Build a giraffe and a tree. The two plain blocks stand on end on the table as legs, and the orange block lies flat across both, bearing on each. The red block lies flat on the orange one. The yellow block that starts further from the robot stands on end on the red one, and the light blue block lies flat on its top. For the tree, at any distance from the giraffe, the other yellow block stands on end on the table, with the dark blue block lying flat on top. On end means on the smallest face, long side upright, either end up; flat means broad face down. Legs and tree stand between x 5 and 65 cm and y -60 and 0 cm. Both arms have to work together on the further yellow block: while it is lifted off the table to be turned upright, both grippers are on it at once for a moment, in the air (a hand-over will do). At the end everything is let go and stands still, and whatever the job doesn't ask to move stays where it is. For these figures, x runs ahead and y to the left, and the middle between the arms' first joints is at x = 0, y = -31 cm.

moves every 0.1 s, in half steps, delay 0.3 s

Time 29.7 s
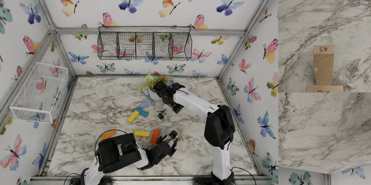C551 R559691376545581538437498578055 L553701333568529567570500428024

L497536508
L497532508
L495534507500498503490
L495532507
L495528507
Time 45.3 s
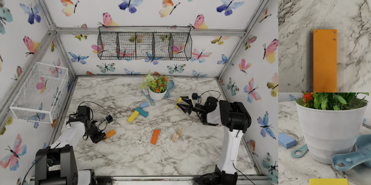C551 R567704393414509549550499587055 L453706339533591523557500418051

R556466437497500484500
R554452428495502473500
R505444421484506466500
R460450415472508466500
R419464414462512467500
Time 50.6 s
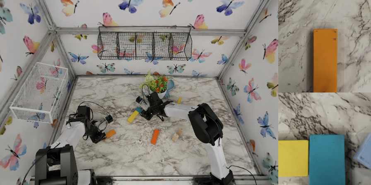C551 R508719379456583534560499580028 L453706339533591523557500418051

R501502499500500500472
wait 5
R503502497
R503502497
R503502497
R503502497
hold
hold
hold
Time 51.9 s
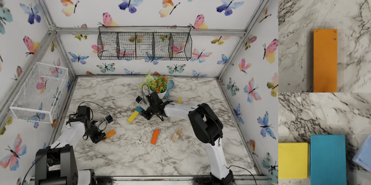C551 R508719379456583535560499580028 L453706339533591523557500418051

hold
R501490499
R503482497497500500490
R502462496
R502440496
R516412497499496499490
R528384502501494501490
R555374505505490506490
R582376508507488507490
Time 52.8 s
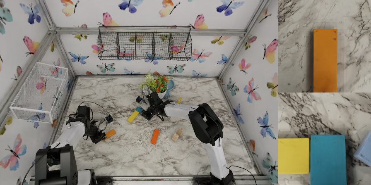C551 R509718378458585532560500580028 L453706339533591523557500418051

R603394508507488505490
R608416498503486500490
R604434488500482500490
R600440484499480501490
R607446483499480501490
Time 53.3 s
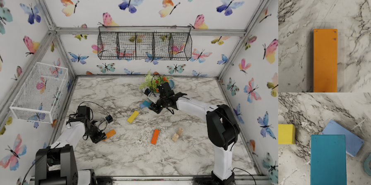C551 R522701381455583534559499581028 L453706339533591523557500418051

R610448483499480501490
R614450482499480501490
R619454480499480501490
R620452485503480503490
R618446489505478503490
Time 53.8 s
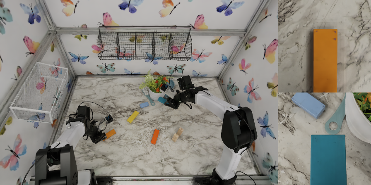C551 R546693382455583532556499583028 L453706339533591523557500418051

R614448496508480503490
R608456498507482505490
R584478495504486504490
R563500495498488504490
R529516493494492505490
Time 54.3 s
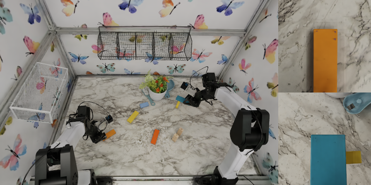C551 R574689383455584530553498585028 L453706339533591523557500418051

R507518496494494505490
R495504497497494508490
R492496497498496507490
R492494497498496507490
R492494497498496507490
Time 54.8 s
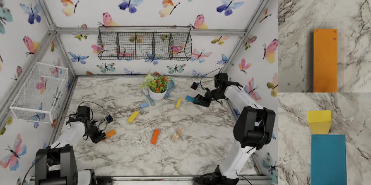C551 R586691384456585530552498585028 L453706339533591523557500418051

R492494497498496507490
R492494497498496507490
R492494497500496506490
R494492500
R497492500
R499494501
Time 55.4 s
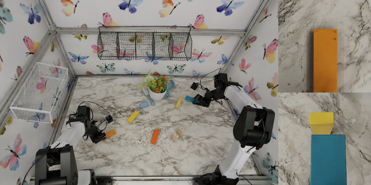C551 R585691384454584529551499586028 L453706339533591523557500418051

hold
hold
hold
hold
R481502512500502500490
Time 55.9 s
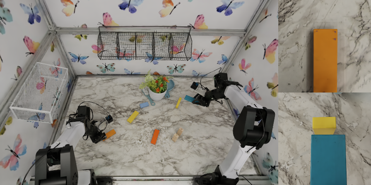C551 R585690384452583529550499587028 L453706339533591523557500418051

R463502525500504500490
R448504532 L510520515503498500500
R441508536 L519538531506496500500
R450510534500506497490 L526550533
R461510532500506497490 L528548534506500500500
R471510528502506496490 L521532532508500501500
R476508527503506495490 L517524528508500501500
R484514522503506495490 L514518519507500499500
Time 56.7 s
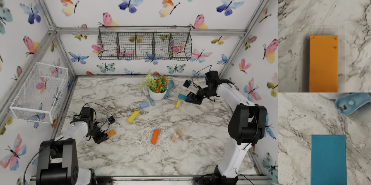C551 R574691388450583527548501587028 L455712340533592521557498418051

R493516519504504496490 L512516513
R500520516504504496490 L509514508503500500500
R505522512503504497490 L510512502500502500500
R504524507502504496490 L510508502
R504528502499504496490 L507506502
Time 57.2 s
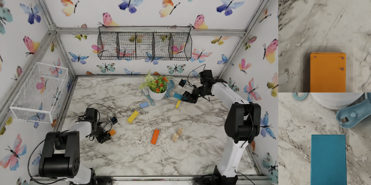C551 R569693391450582527548500588028 L458718343534591523557499418051

R504530499497504497490 L505502503
R506530498496504496490 L505502503
R504528499496504496490 L505502503
R504524499497504497490 L505502503
R504522499499504496490 L504502502
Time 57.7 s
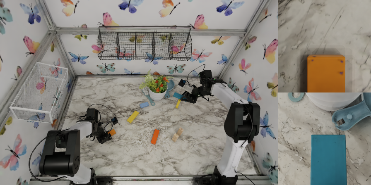C551 R569694392450582528548499588028 L458719342534591522557499418051

R506520498499504496490
R506518498499504496490
R506516498499504496490
R504512499
R503506500
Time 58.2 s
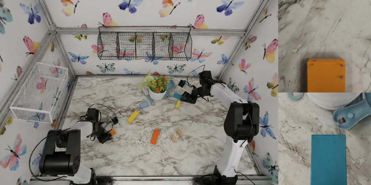C551 R569695392450582528548499588028 L459719343534591523557499418051

hold
hold
hold
hold
hold
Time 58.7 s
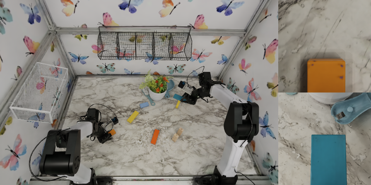C551 R570697392452583529550499587028 L459719343534591523557499418051

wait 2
R499502496
R499504496497500500490
R500504494
R500504494
R500504494497500500528 L500502500501500501460
R500504494497500500528 L500502500501500501460
R500504494497500500524 L497500500501500501467
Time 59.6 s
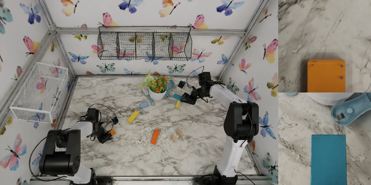C551 R569697392452583529550498587028 L459719343534591523557499418051

L496500501500498503473
L496502501500498503473
L496502501500498503473
L496500501
L496500501
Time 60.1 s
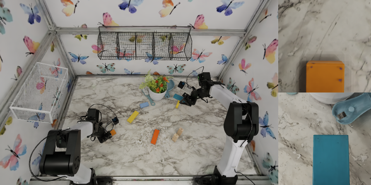C551 R569698391452583528550499587055 L460719343535591522556498417028

L496502501
L496502501
L496500501
L496500501
L496502501
L496500501
R506490498 L494482500
R513480494 L493464498500496503490
R522456491 L513440499498488504490
R526430490503502500500 L537418505500480503490
R539400492506508500500 L586416510503476500490
R550378496508512501500 L618426510503470497490
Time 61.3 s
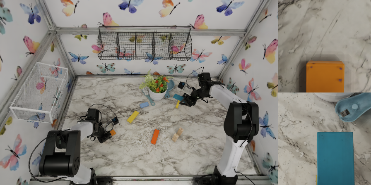C551 R569698390452584526550501587055 L459718342534592522557499418028

R550388496508512501500 L639442500499470496490
R546412494506512500500 L640446502497470497490
R535446491503508500500 L641444506500470497490
R527464492500506500500 L641448506500472497490
R519470497 L640448502500474497490
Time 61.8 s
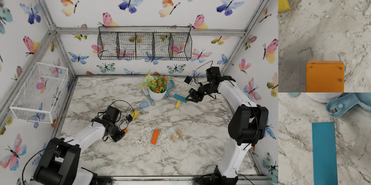C551 R577683389454584530555500583055 L485706340531592524561500420028

R514468504507502499500 L642448500501474499490
R511472506508502501500 L640446502501476499490
R508472506508502501500 L639448500501478499490
R508472506508502501500 L628452499501480499490
R508472506508502501500 L621456498501482501490
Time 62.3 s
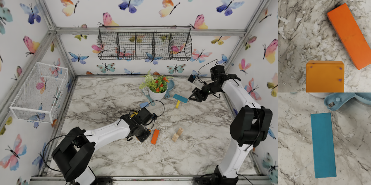C551 R579682388455584528557503582055 L514700337530592525564499423028

R508474506508502501500 L609464500501484501490
R505478506507500499500 L603470502501486501490
R501486504 L579482508501488501490
R500496503 L562490509501490501490
L533496511501492501490
